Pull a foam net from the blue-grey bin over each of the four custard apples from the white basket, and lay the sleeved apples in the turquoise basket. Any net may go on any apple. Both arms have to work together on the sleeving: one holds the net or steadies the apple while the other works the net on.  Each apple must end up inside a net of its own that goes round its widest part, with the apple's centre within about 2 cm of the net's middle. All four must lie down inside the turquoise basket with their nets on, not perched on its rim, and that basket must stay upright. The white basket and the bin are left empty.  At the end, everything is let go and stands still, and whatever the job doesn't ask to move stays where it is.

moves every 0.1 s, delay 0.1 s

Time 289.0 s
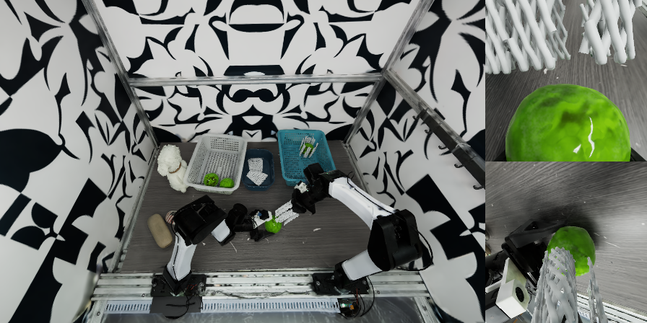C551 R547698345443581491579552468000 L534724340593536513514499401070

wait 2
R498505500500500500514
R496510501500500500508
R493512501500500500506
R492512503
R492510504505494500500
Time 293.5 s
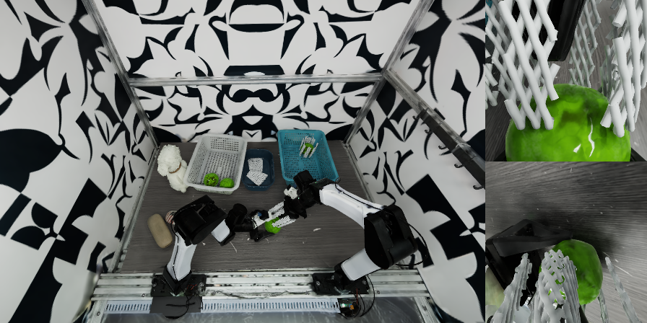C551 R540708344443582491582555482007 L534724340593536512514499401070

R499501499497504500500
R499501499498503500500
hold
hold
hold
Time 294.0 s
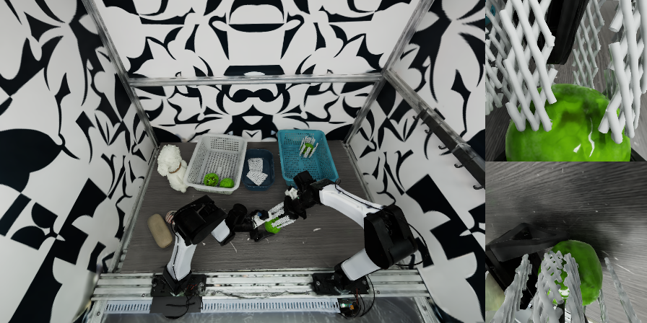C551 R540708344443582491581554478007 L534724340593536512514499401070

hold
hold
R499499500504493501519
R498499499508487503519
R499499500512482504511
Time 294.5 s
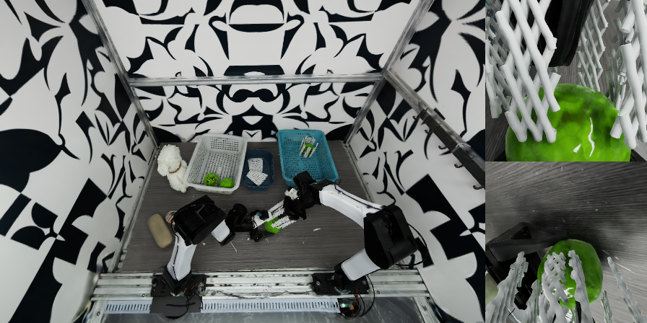C551 R540708343443582491582555484025 L534724340593536512514499401070

R499500500514480505500
R499500501516479505500
R498498502517478506500
R497497503518477507500
R497496503518477507500
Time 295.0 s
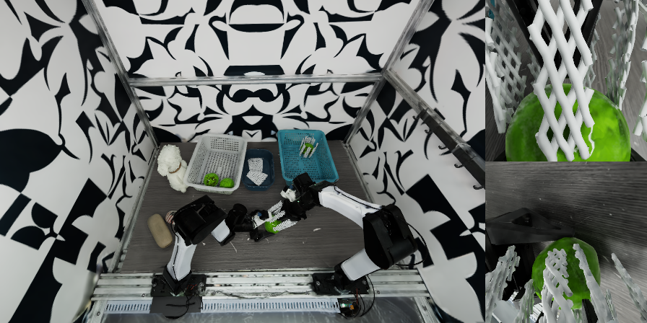C551 R540710342442581490581559509025 L534724340593536512514499401070

R497497503518477507500
R497497503519477507500
R497497503519477508500
R497497503519477508500
R497495505515483506500
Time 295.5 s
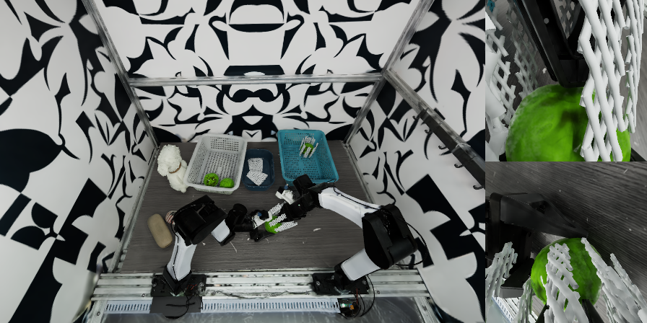C551 R539711341440579489569558542025 L534724340593536512514499401070

R498494506511489505500
R498494506507494504500
R498494506505497504500
R498494506504498504500
R499494505503498503500
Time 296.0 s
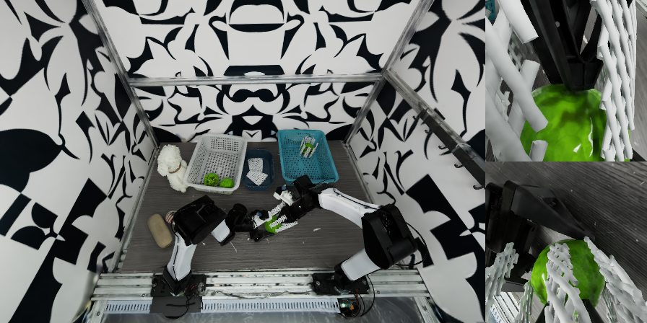C551 R538711341439579489565557550025 L534724340593536512514499401070

R499494505503499503500
R499495504
R500496504
R500496504
R501497503
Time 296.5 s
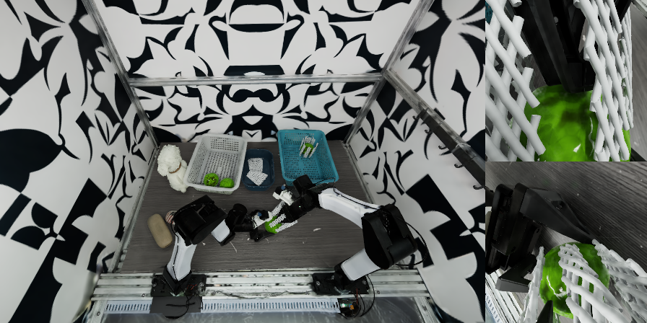C551 R538710341438578489563558552025 L534724340593536512514499401070

R501497503
R500497502
R500497502
R500497501
R500497501
R500497501
R500498501
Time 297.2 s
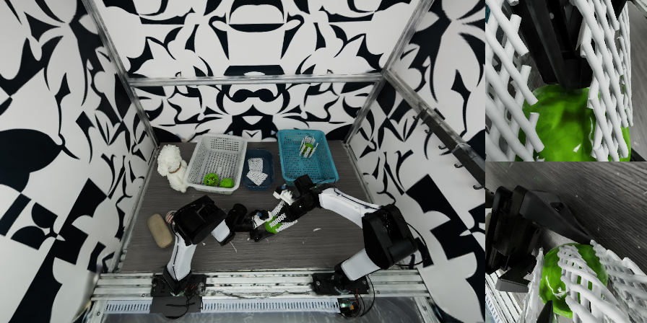C551 R538710342438578490563558552025 L534724340593536512514499401070

hold
hold
hold
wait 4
R500501500495506498510
R500501499490511497510
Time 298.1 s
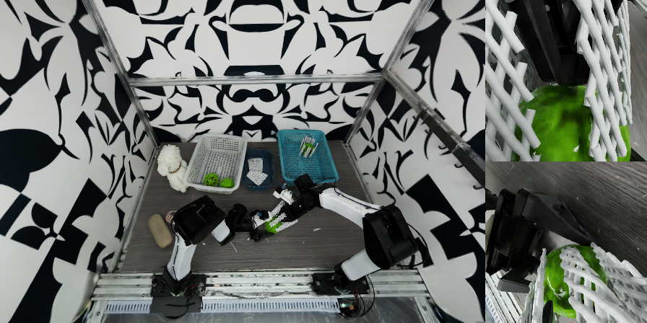C551 R538709342437577490565558549032 L534724340593536512514499401070

R499502499487516495506
R499504497485519494500
R500506497484521493500
R500506495483521493500
R499506495483521492500
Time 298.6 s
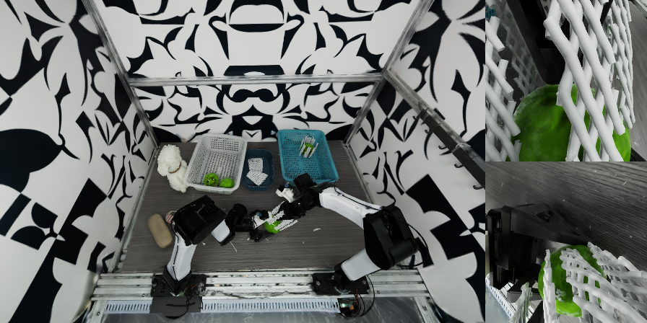C551 R538709343439579492575561525035 L534724340593536512514499401070

R498505495483521492500
R498505495488515494500
R499505496492509496500
R500505496495504497500
R500505496497502497500
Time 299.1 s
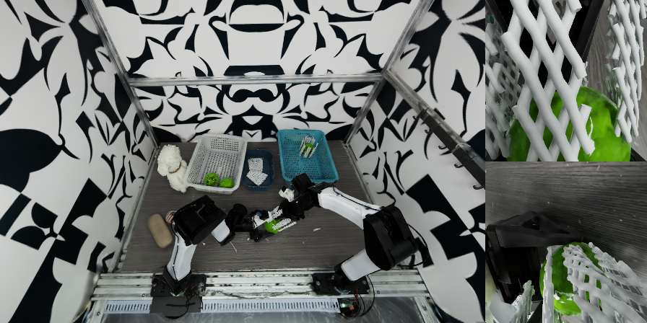C551 R538709343441580492581559503035 L534724340593536512514499401070

R500505496498501497500
R500505496
R500505496
R500504497
R501504497
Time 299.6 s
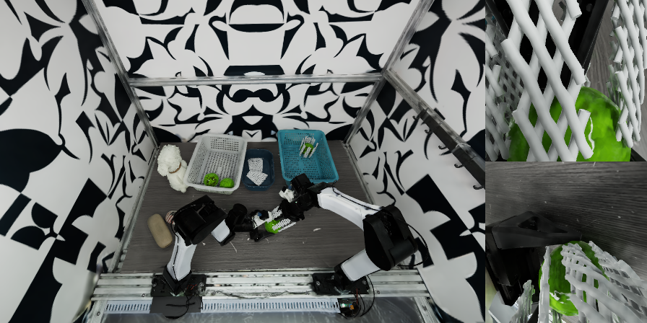C551 R538710342442581492582558502035 L534724340593536512514499401070

R501503498
R501503498
R501503498
R501503498
R501502498
R501502499
R501502498
R501502499
R501502499
R501502499
R501502499
R501502499
R501502499500499500486
R502502499500499500486
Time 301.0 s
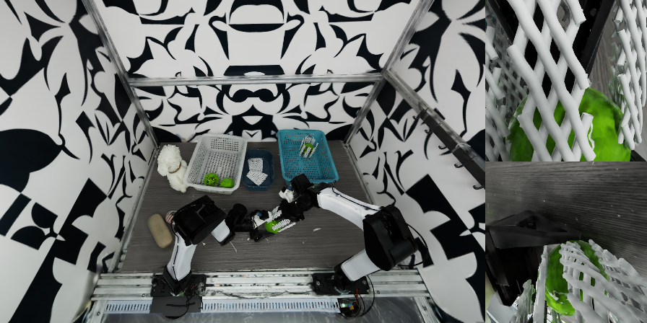C551 R538710342443582491582557502026 L534724340593536512514499401070

R505497499500499500492
R508491500
R514482502
R518472504
R520461508504499502500
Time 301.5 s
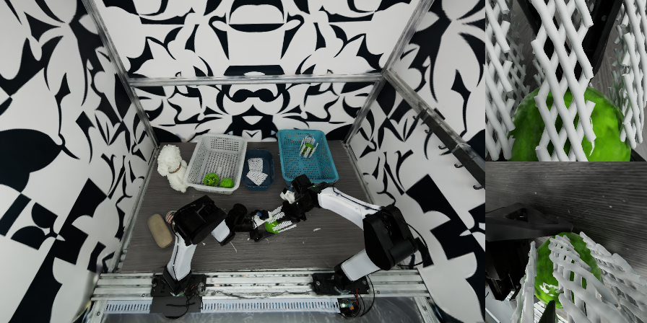C551 R542710340446583487584555500022 L534724340593536512514499401070

R519454509506498504500
R518454507508494504500
R517458504508491504500
R510469500507492504500
R504477499505495504500
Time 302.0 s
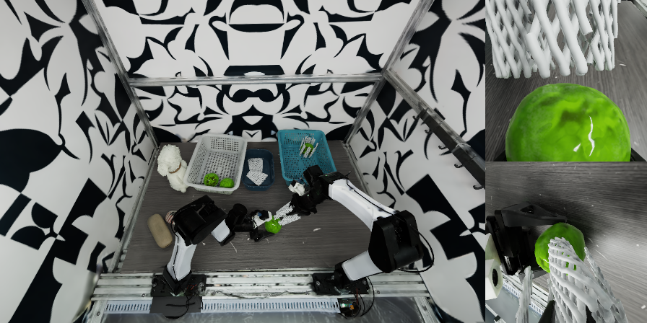C551 R549699343446583489583555508022 L534724340593536512514499401070

R499482499504497504500
R498483502504499505500
R497483505505500505500
R497483506505500505500
R497485506505500504500
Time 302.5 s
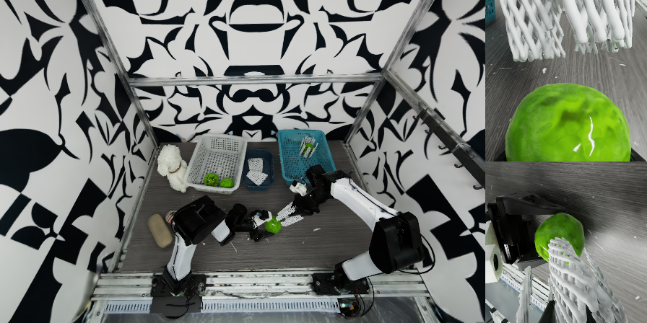C551 R549696342445583489582556511022 L534724340593536512514499401070

R497490505503500503500
R499496502
hold
hold
hold
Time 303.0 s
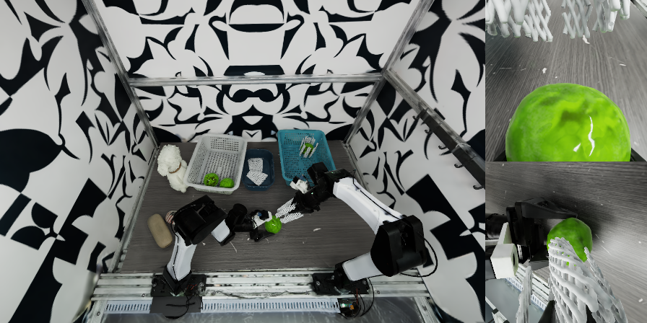C551 R549694343443581491581558512022 L534724340593536512514499401070

hold
L500500500500499500518
L500500501500499500518
L500500501500499500514
hold
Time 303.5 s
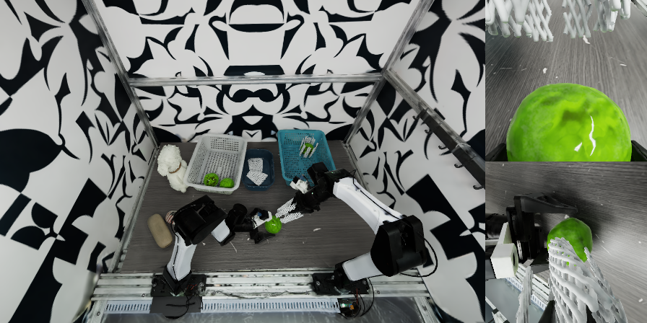C551 R549694343443581491581558512022 L534724340593536513514499401087

hold
hold
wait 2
L491497498
L483494497
R494499501501500496500 L470489493
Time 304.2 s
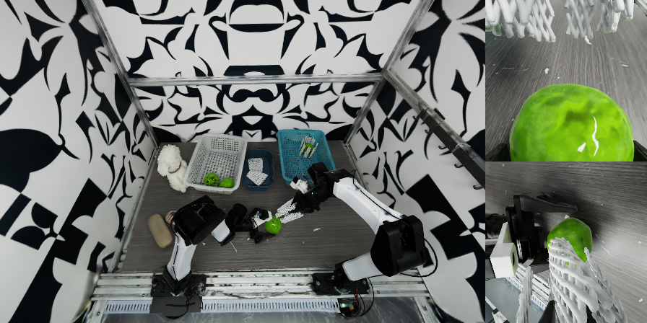C551 R549694343443582491581558512022 L531722340592535515516499401087

R488496501501500493500 L461485493
R490497501501501493500 L470491492500503501500
R490499500500502491500 L474488490499505500500
R492501500499503490500 L474485488498506499500
R492501500499503490500 L473485488498505499500
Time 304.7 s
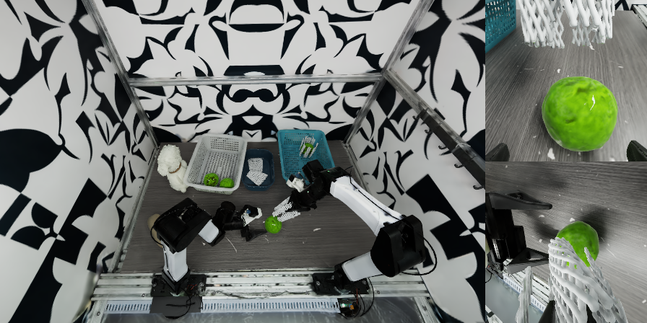C551 R545692343448585492584553514022 L521714341593532517518501402087

R491501501500503490500 L479476490498505497500
R493502501500504490500 L486476489498505496500
R493502501500503490500 L488477490497505496500
R497503501500503492500 L491489490496504498500
R498504501500503493500 L495494490494504499500
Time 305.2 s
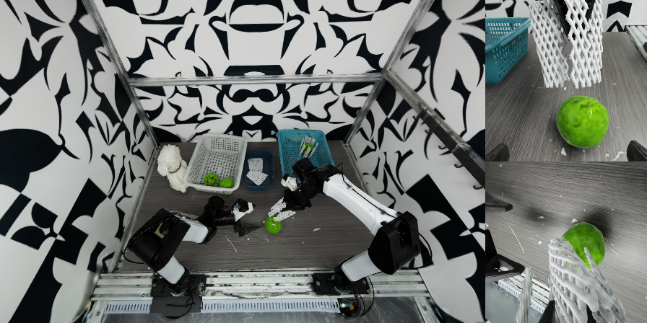C551 R540690344455589493588546515022 L516700342596523518517505402087

R499504500500503493500 L499496491493504499500
R497504500500502494500 L500492493494503498500
R497503500500502494500 L501490495496503498500
R498503500500502495500 L501490496497503498500
R498503500500502495500 L502490497497503498500
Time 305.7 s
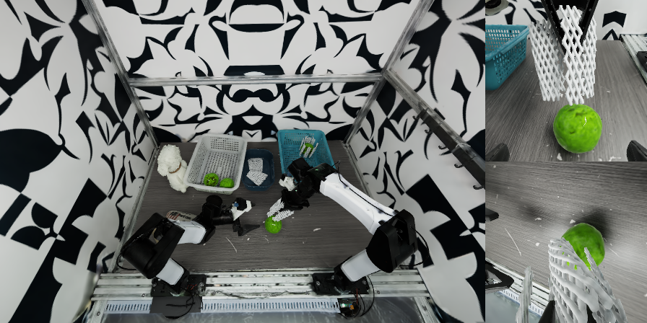C551 R539690343459591493590541514022 L516697341596521516516502401087

R499503500500502496500 L502492497497503498500
R496504501500502495500 L502495497498503499500
R494504501500502493500 L501497497498502500500
R493504501501501493500 L501498497
R496503500501502494500 L501498497
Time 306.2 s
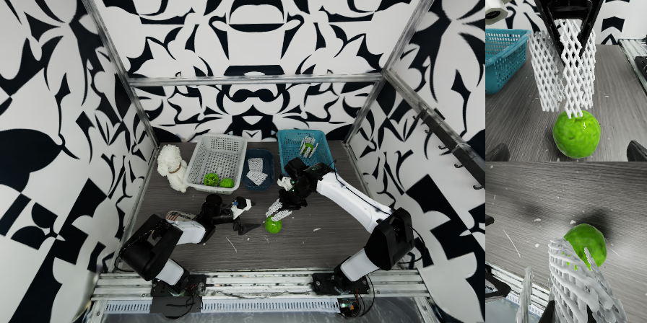C551 R537690344463593493591538515022 L516695341597520516516501401087

R500503500501502495500 L501499498
R501503500500502496500 L501500498
R501503501500502497500 L501500497
R501503500500502497500 L500500498
R501504500500501497500
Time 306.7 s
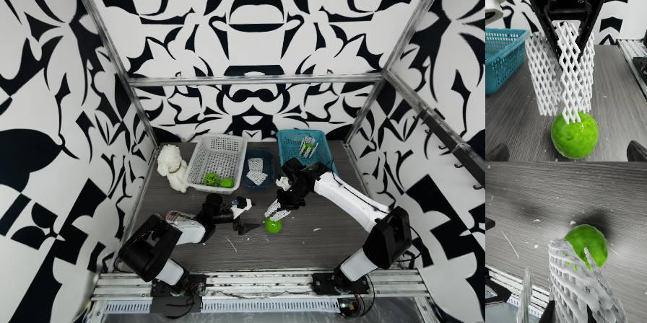C551 R537690344464593494592536514022 L516695341597521514515499401087

R500503500
R500503500
hold
hold
hold
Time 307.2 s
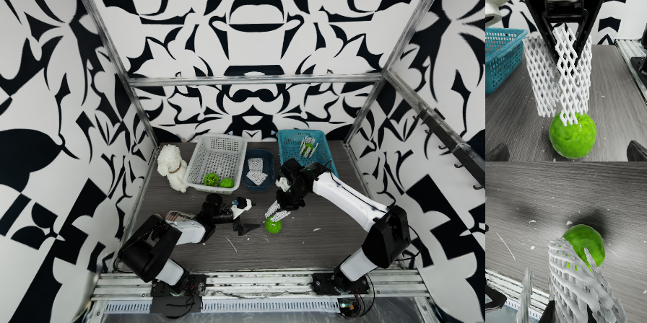C551 R537691344467594494593534513022 L516695340597521514514499401087

hold
hold
L500500500500500500460
L500500500500500499460
L500500500500500500465
L500500500500500500485
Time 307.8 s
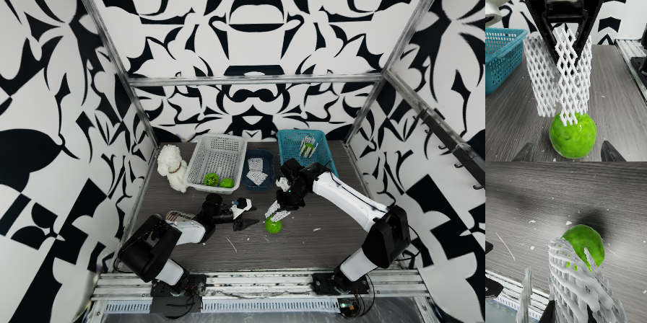C551 R537691344467594494593534513022 L516695340597521514514499401041

L500500500500500500492
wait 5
L508501501
L515502502
L520503504
L520506504
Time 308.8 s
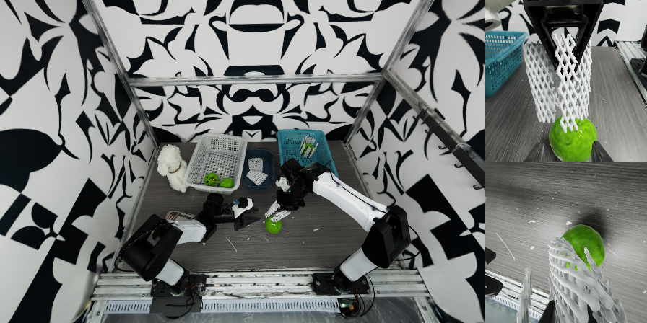C551 R537691344467594494593534513022 L519695340597520512512499401034

L516506505
L510505506500497500500
L508504506500497500500
L508505506
L510505505
